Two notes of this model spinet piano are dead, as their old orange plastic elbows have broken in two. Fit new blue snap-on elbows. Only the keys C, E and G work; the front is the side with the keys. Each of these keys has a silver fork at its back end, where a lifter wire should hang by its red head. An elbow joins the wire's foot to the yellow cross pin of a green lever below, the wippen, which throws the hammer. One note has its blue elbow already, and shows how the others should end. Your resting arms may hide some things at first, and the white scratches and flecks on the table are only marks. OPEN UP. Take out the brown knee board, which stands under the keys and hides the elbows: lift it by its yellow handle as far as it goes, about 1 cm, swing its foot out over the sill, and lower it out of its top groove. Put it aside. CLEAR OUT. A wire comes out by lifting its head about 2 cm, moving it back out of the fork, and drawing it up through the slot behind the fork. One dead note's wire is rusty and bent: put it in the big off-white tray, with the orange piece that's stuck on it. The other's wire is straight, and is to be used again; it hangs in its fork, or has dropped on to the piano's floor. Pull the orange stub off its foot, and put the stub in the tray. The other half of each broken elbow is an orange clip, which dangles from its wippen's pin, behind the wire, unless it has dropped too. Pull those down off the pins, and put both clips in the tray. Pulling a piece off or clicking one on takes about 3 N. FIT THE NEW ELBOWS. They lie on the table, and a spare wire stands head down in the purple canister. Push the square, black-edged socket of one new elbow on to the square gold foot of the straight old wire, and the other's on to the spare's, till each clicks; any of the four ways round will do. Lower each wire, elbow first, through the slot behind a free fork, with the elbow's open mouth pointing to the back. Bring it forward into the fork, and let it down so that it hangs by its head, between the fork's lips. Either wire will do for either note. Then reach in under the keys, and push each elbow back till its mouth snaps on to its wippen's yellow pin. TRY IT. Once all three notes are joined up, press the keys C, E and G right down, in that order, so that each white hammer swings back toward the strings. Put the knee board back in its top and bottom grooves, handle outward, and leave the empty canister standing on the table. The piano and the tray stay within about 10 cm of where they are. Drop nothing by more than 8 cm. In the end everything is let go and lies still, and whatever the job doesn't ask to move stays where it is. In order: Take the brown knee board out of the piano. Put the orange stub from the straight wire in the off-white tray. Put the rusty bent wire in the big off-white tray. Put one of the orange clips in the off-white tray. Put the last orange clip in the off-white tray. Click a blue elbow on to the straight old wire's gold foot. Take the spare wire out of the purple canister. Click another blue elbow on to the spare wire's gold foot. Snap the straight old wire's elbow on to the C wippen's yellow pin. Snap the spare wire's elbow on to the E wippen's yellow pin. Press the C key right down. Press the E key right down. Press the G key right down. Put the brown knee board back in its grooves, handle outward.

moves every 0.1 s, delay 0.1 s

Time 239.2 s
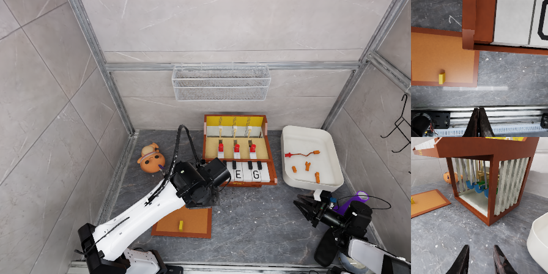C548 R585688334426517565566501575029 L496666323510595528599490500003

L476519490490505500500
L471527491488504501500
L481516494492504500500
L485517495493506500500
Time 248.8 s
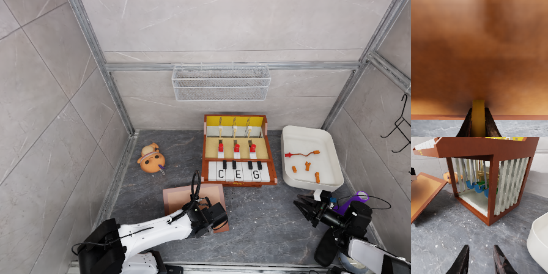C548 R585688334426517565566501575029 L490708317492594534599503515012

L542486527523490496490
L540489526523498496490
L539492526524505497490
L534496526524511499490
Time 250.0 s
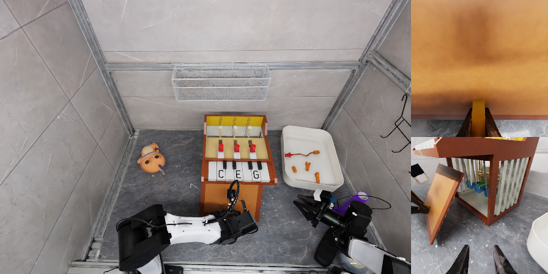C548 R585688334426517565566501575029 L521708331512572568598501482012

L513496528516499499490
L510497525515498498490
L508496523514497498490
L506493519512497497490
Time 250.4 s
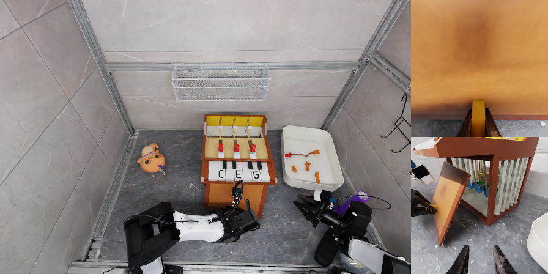C548 R585688334426517565566501575029 L525709336514568572597503478012

L504495517511496497490
L503498515511496497490
L503502515511496497490
L502504515510496497490
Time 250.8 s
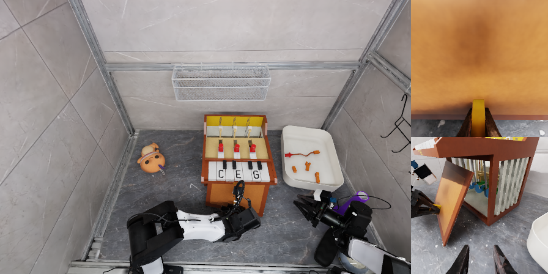C548 R585688334426517565566501575029 L527709338516565575597503477012

L500502513510496498490
L499499512509496498490
L498497511509496497490
L498497510508495497490
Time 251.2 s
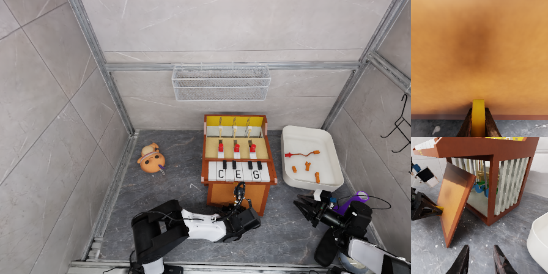C548 R585688334426517565566501575029 L528710339516563576597503476012

L497498509508495498490
L497497509508495498490
L497497508507496498490
L499496506505497498490
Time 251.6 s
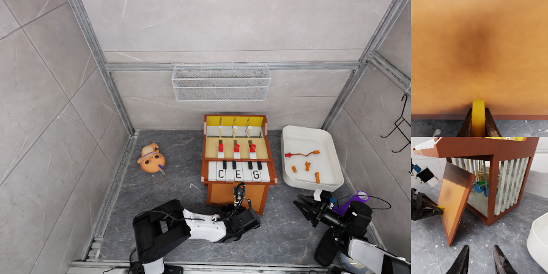C548 R585688334426517565566501575029 L527711340515561578598504478012

L502495505504498497490
L503495504502499498490
L502498502
hold
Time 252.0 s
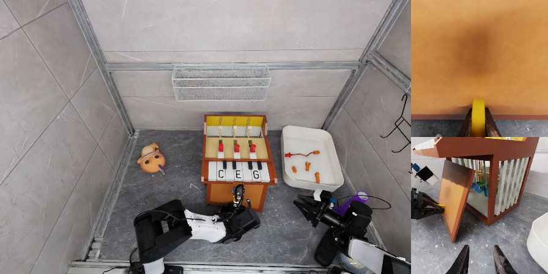C548 R585688334426517565566501575029 L527710342514558581598503481012

hold
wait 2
L501500506
L501501512
L501500512
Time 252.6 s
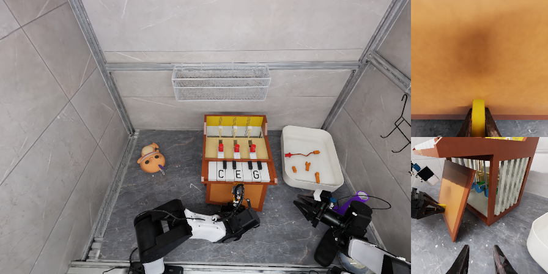C548 R585688334426517565566501575029 L526710343513558581598504481012

L505499511500502498490
L509497509500504497490
L510498509499504496490
L509499506499504497490
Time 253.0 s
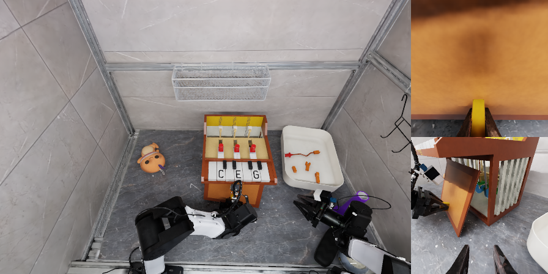C548 R585688334426517565566501575029 L525710347511557582598506483012

L507499504498503497490
L506498502498503497490
L503498501498502497490
L501498500499501497490
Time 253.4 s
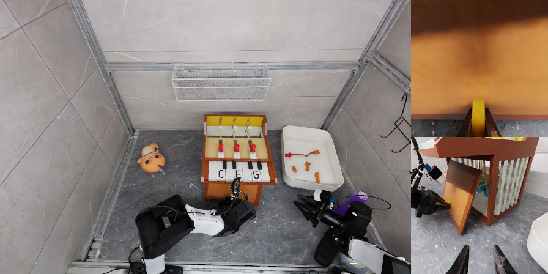C548 R585688334426517565566501575029 L524711349511557581598506482012

L501498499499501496490
L501498499499501496490
L501498498499501497490
L501498498499501497490
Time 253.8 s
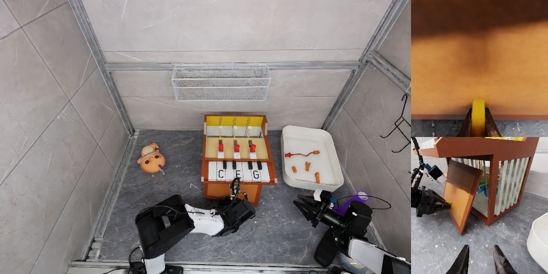C548 R585688334426517565566501575029 L524711349512557581598506482012

L501498498499501497490
L501498498499501497490
L501498499499501497490
L501496500
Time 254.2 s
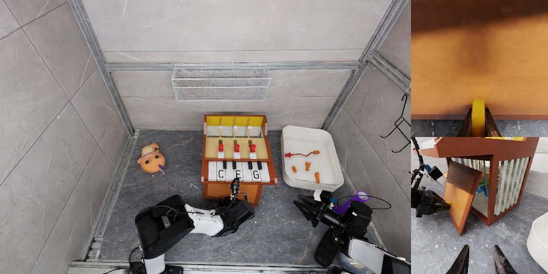C548 R585688334426517565566501575029 L524711349513558581598505481012

L501497500
L500498500
hold
hold
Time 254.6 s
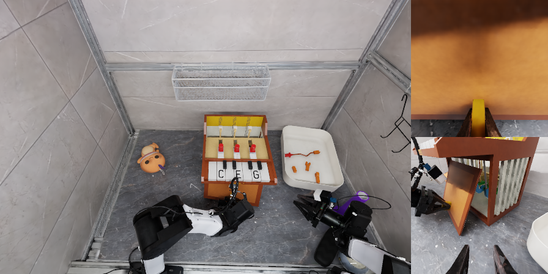C548 R585688334426517565566501575029 L524711349514558580598503480012

hold
L500499501500497500490
L501499502501496500490
L503498503501494500490
L503498503501492500490
L503499504501491501490
L501502504502491503490
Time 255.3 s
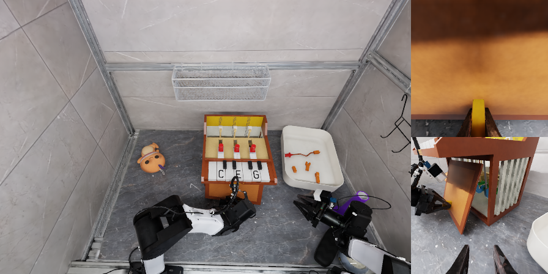C548 R585688334426517565566501575029 L526709349515558580599499483012

L499504504502491505490
L498504503502491505490
L498499504503492504490
L499494504504493503490
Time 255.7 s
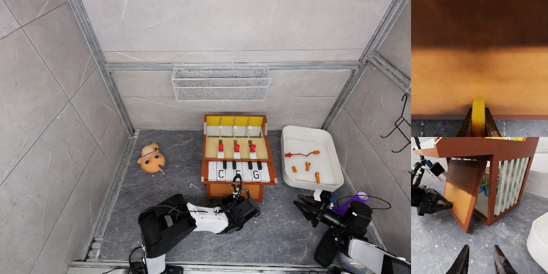C548 R585688334426517565566501575029 L528709350510558581599498489012

L500489506506494502490
L503485508508494501490
L504484510508494500490
L505482511508494499490
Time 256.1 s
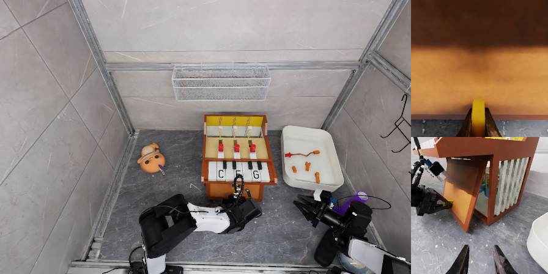C548 R585688334426517565566501575029 L527708349508558581600499490012

L506483512509495498490
L507483514509495497490
L508484516510495497490
L508483518510495497490
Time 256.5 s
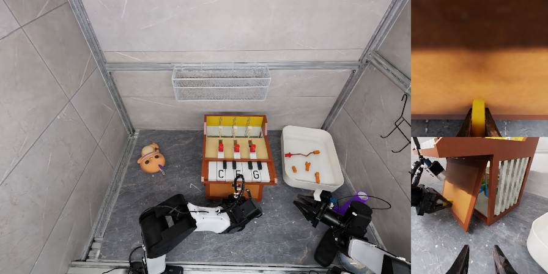C548 R585688334426517565566501575029 L527708350507557582600501491012

L507484519510495497490
L507485520510496497490
L507488522512496498490
L506490524514497498490
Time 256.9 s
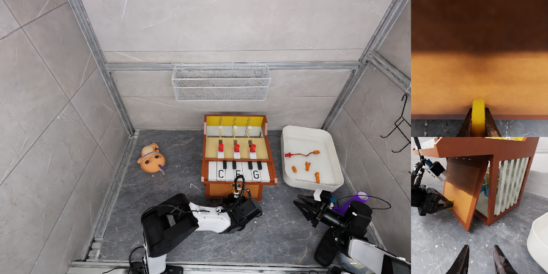C548 R585688334426517565566501575029 L527708351506556583600501492012

L506492525517497498490
L506493524517498498490
L502497520516498501490
L502496518514498501490
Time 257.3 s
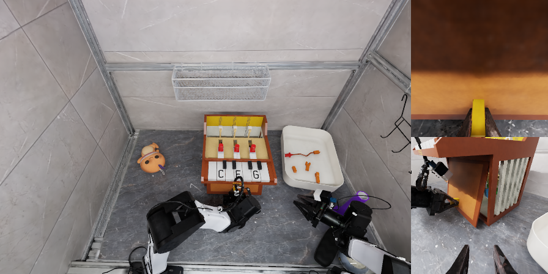C548 R585688334426517565566501575029 L528708357507547588600499493012

L501496517513498502490
L501496516512498503490
L500497516512499503490
L499499515511499504490
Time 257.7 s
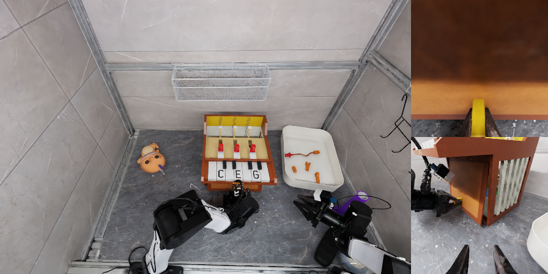C548 R585688334426517565566501575029 L529708360507538592600499493012

L500500511508500503490
L501499508506499503490
L501499505504500502490
L502500504503500502490
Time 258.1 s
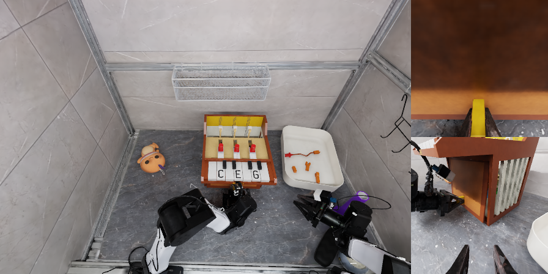C548 R585688334426517565566501575029 L528708363505533594600501494012

L503501503
L504501503
L504501502
L503501501
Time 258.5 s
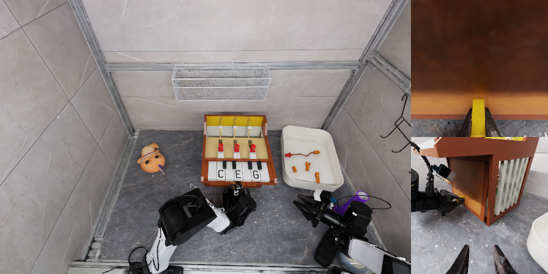C548 R585688334426517565566501575029 L528708364505531595600502494012

L503500500
L503500500
L502501500
L502501500
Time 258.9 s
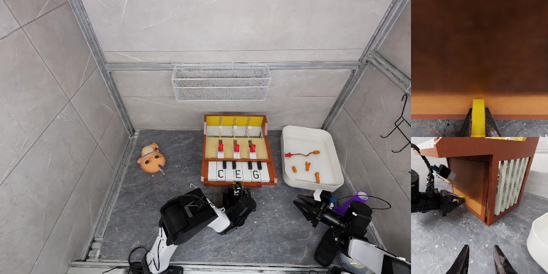C548 R585688334426517565566501575029 L528708364505530595600502494012

L502501499
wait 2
L500499500500500500490
L499496501501500501490
L500496504504500500490
L500497507506500500490
L501497510508500500490
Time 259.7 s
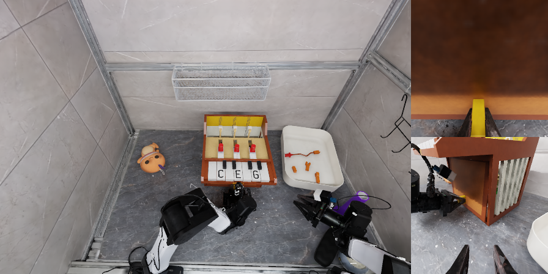C548 R585688334426517565566501575029 L529708364505529596600502494012

L500496511509500500490
L499505506505501502490
L497512500501502504490
L494526495496503509490
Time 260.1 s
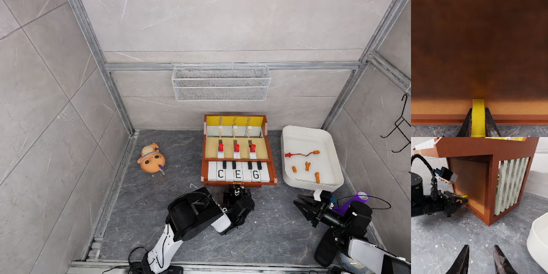C548 R585688334426517565566501575029 L529709367504523597600503495012

L491538491492504513490
L491537491491504513490
L489543488489504516490
L487550486487505518490
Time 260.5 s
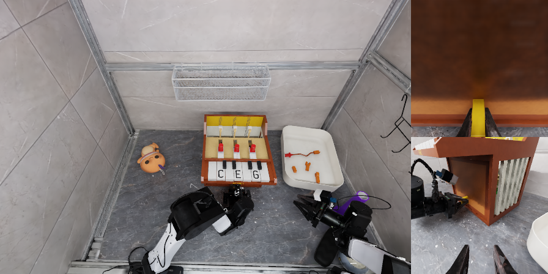C548 R585688334426517565566501575029 L529710367504521598600503495012

L488547487488505517490
L488543488489504515490
L492529491492504511490
L496517494495503507490
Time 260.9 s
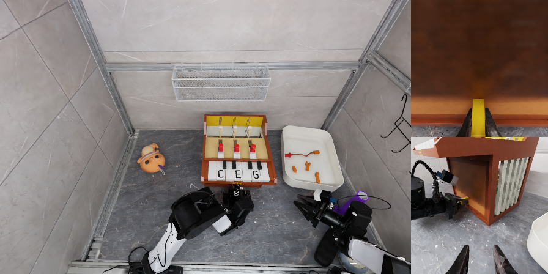C548 R585688334426517565566501575029 L528710368504521598600503495012

L498508496498502503490
L500499498500501500490
hold
hold
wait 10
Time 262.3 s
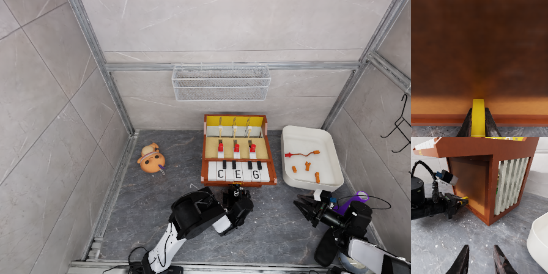C548 R585688334426517565566501575029 L528710367504521598600503495012

hold
L500500500500500500523
L500500500500500500523
L500501500500500500518
L499503499
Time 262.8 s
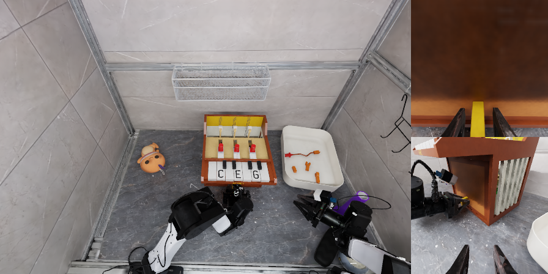C548 R585688334426517565566501575029 L529709368505520598600501495034

L499504499
L499504499
L499501486
L498498475
L498496469
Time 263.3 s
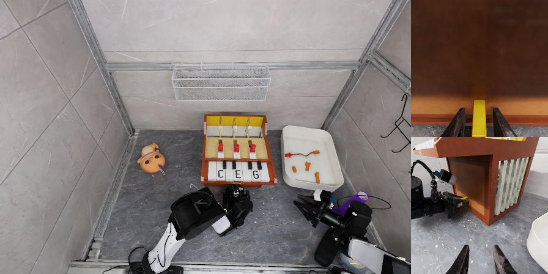C548 R585688334426517565566501575029 L528710366505521598600502495034

L499495478
L497497483
L495500485
L494501484499498502500
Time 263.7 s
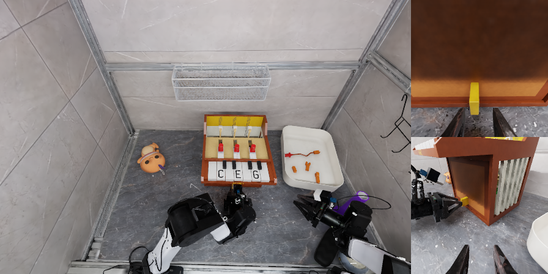C548 R585688334426517565566501575029 L529707358506520598600501493034

L496500485
L497500487
L496501489
L496501490
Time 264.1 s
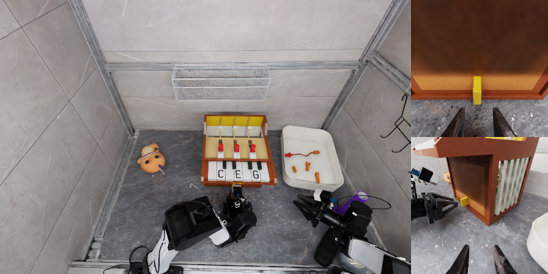C548 R585688334426517565566501575029 L528706354506520598600502493034

L496501490
L497501491
L497502493
L497503495
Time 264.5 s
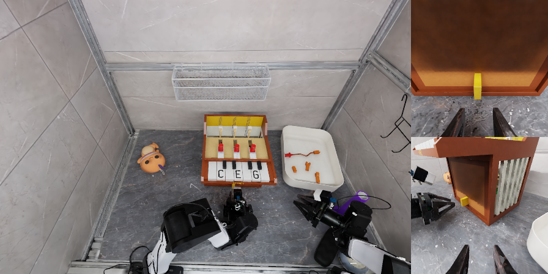C548 R585688334426517565566501575029 L528706351506520598600501494034

L497503497
L497503498
L498502498
L498502498
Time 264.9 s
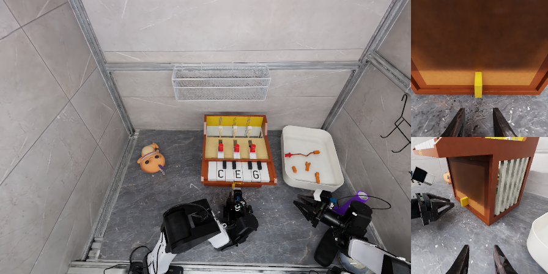C548 R585688334426517565566501575029 L528706351505520598600502494034

L498502498
L499501499
hold
hold
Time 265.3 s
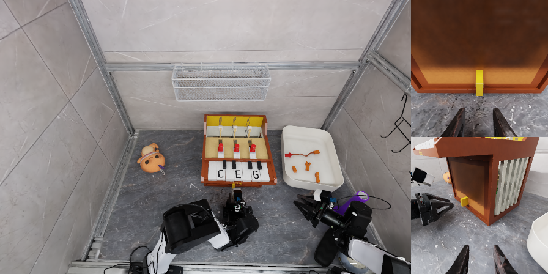C548 R585688334426517565566501575029 L527706351505521598600503495034

hold
hold
hold
hold
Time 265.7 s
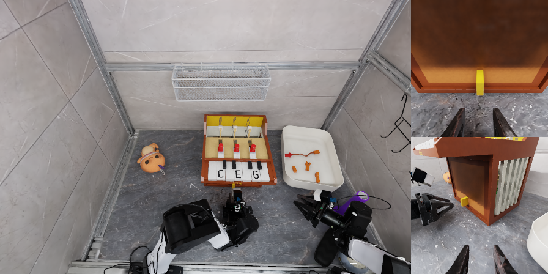C548 R585688334426517565566501575029 L527706351504521598600503495034

hold
hold
hold
hold
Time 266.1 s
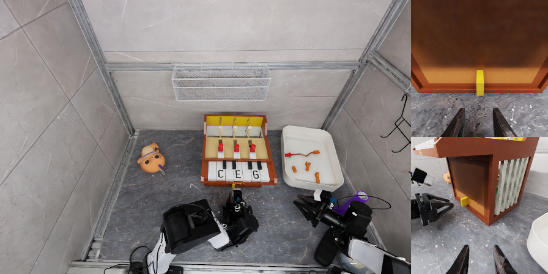C548 R585688334426517565566501575029 L527706351504521598600503495034

hold
hold
hold
hold
